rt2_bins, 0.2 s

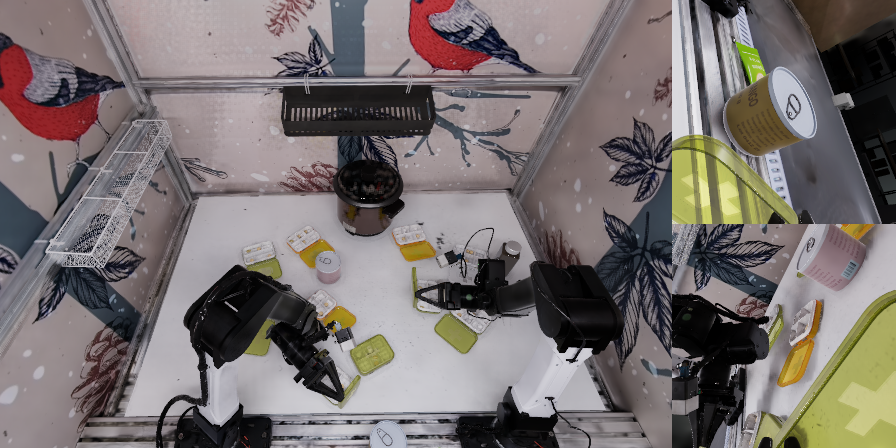R 297 -153 85, 12 99 -9, 46 -13 -88, 5. L 65 57 82, -68 -70 -19, -48 24 84, 6. Camera -133 59 872, 65 0 -76, 0 -100 -1

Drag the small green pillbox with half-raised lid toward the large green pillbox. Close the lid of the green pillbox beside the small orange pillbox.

0 128 127 128 127 127 127 165 128 128 128 128 128 128 164
